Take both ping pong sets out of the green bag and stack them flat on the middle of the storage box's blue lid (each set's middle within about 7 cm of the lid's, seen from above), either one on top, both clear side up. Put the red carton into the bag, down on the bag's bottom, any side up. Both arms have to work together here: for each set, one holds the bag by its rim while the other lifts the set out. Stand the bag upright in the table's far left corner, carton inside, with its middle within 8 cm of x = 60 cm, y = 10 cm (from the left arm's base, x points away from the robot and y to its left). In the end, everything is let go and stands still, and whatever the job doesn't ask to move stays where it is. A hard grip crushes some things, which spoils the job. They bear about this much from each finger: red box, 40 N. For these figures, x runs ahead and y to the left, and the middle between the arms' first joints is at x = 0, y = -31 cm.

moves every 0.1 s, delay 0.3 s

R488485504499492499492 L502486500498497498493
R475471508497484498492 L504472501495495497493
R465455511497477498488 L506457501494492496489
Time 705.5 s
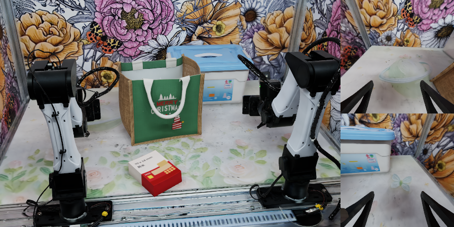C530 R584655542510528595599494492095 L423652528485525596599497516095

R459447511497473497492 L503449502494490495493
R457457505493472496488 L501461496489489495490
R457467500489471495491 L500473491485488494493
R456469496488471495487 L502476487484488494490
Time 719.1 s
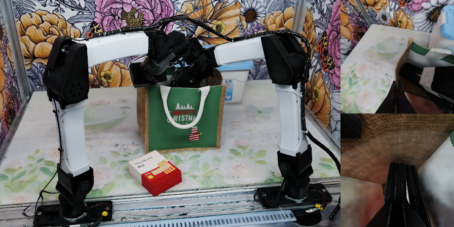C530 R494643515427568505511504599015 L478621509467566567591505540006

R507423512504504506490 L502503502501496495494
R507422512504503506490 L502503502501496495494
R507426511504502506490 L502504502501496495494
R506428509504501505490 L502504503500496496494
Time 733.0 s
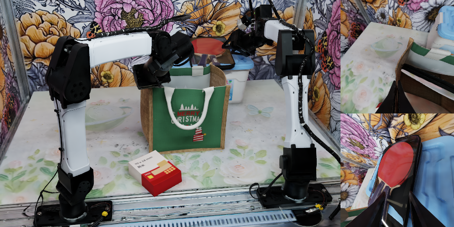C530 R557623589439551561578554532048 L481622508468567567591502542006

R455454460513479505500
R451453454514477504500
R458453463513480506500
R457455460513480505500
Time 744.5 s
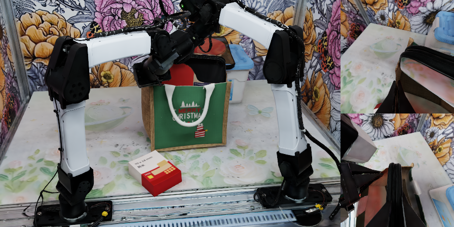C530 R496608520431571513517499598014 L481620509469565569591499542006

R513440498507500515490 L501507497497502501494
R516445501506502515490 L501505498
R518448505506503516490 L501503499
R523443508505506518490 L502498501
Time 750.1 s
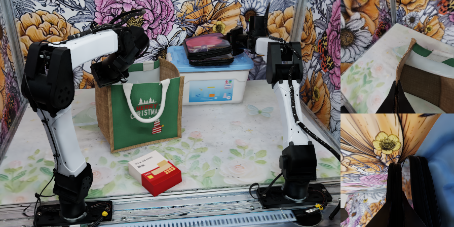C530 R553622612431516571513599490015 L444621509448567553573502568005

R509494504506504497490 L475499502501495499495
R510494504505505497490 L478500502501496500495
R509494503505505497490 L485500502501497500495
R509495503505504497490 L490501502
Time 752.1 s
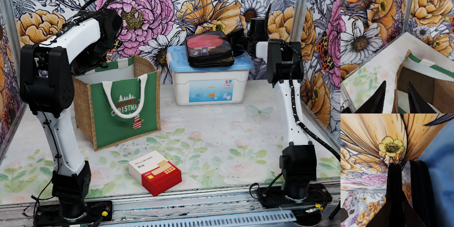C530 R554621613433511574514599498015 L428611511442565549563498578044

L498497499496500501500
L498499499496500501500
L498500499496500501500
R498499499 L498500499497500501500
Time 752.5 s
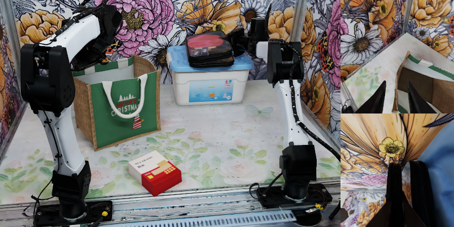C530 R554621613433511574514599498015 L428608510442565549563498578044

R496499499 L498500500497500501500
R493499498 L499500500
R490498497
R490498497501497501490
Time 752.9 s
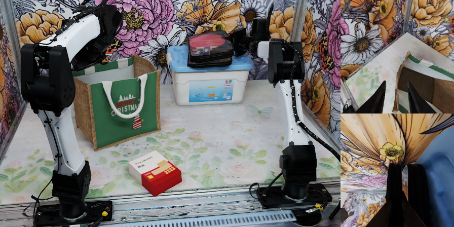C530 R557621614435512575514599497015 L428608510442566548563499578044

R491498497501497501490
R491498497501497501490
R492498497
R495498498
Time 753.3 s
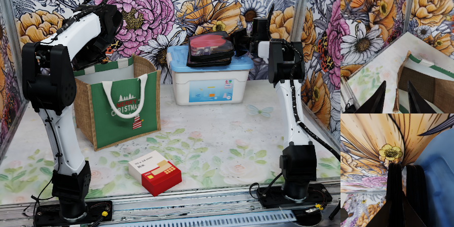C530 R557622614435512575515599497015 L428608510441566547563501578044

R495498498
R495498498
R496498499
R496498499
R496498499
R496498499
R496499499
R496499499
R497499499
R498500499
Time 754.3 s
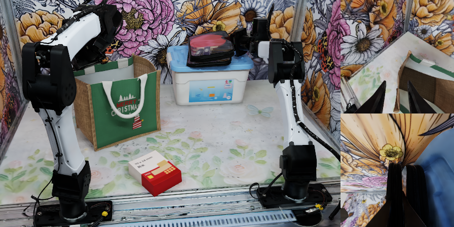C530 R557621614435512575515599497015 L428609510441566546563502577044

R498500499
hold
hold
R499500499499500496514
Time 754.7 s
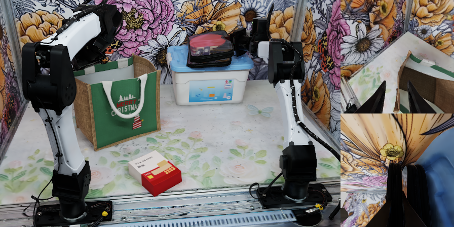C530 R557621614435511575515599498015 L428609510441566546563502577044

R499501500500500492505
R499501500500500488522
R500503500500500484515
R503506500499501479512
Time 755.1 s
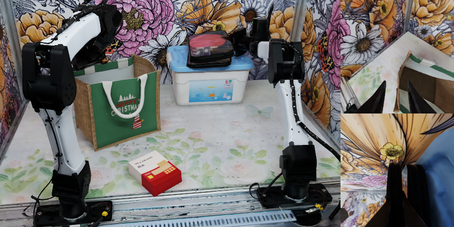C530 R556621614435511575515599498020 L428609510441566546563502577044

R507512501498502476500
R511516502499502474500
R516522504498503474500
R526529506497504479500
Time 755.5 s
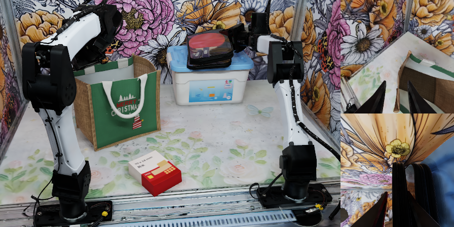C530 R555617613434517574526597501039 L428609510441566546563502577044

R534532507495505483500
R543528507495505488500
R550520507497504491500
R546505494499503489500
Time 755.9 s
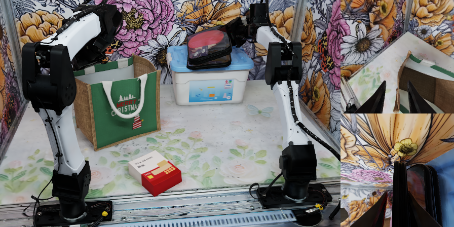C530 R554615612436526572542591504040 L428608510441566546563502577044

R536492480500502485500
R515481460501499481509
R500466444502497478509
R492463443504497478510
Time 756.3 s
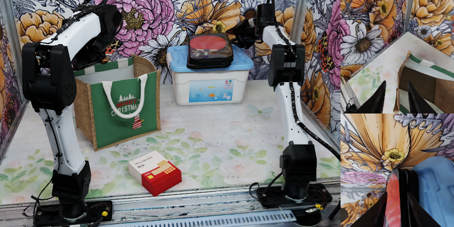C530 R564618613440532573548588501040 L428608510441566546563502577044

R490470449505498479506
R493489456502500480500
R502511473497502483500
R502519475496502484505
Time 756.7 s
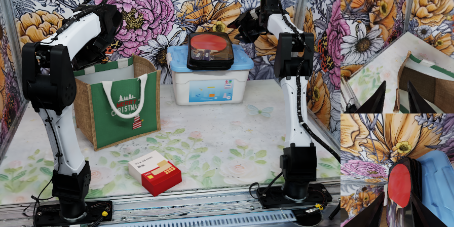C530 R562606597441537572560580508052 L428608510441566546563502577044

R500519472496502484505
R495514462497501483500
R497503470499501485500
R497499469501501485505
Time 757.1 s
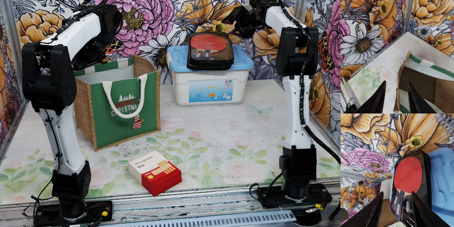C530 R556602587443541571568572513057 L428608510441566546563502577044

R498506469501502485505
R494516463498502483500
R497514473499502486500
R498512474500502486505
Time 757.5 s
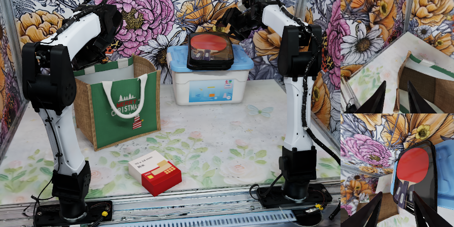C530 R549600577445545570574566516061 L428608510441566546563502577044

R499515472500502485505
R496518467500502483500
R498513475501501486500
R499513475501501486505
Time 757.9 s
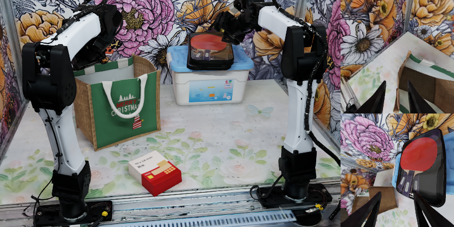C530 R543602566447549569578559519066 L428608510441566546563502577044

R500517475501502485505
R497522470501502484500
R499517477501502486500
R500515478502502486505
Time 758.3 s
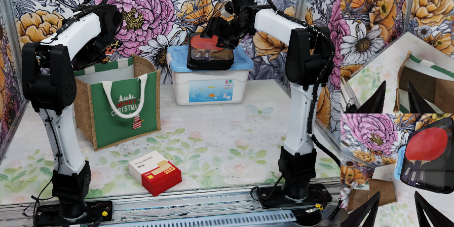C530 R536604556448552568582552523070 L428608510441566546563502577044

R501517478503502485505
R499522471502502484500
R501519478502502486500
R502517480503502486505
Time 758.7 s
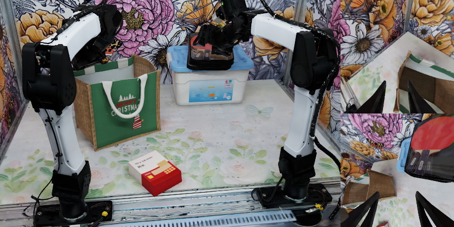C530 R530607546450555566585546526075 L428608510441566546563502577044

R503519479503503486505
R500523473503502484500
R502518479502502486500
R504518481503503486505
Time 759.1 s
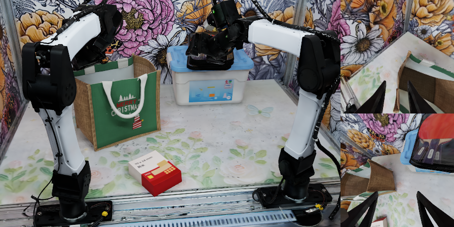C530 R524611537451558566587539530079 L428608510441566546563502577044

R504520480504503486505
R502525473504502484500
R504520480503502487500
R505518483504504487505
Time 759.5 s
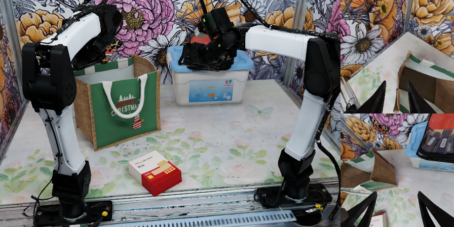C530 R518615527453560565588532535084 L428608510441566546563502577044

R505519482504504487505
R502523475505503486500
R505519482504503487500
R508519484505504487500
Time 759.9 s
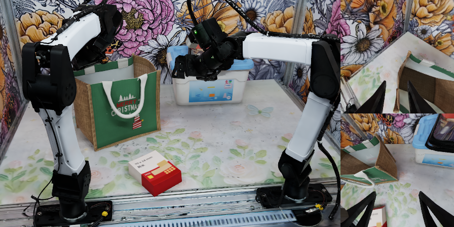C530 R513620517454562564588524540088 L428608510441566546563502577044

R507519483505505487500
R504524476505504485500
R507520483505504487500
R509523485505504486505
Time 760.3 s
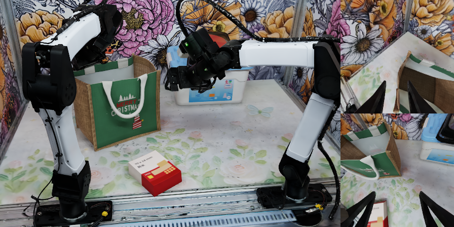C530 R508624507455563564588517545089 L428608510441566546563502577044

R509527484506504485505
R505530478506503484500
R506526485506503485500
R507528487506504484500
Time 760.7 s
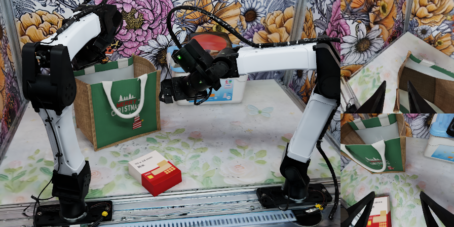C530 R504628497455563564586512549092 L428608510441566546563502577044

R508530486507504484500
R506533479508503482500
R509530486507503483500
R511529488508504483500
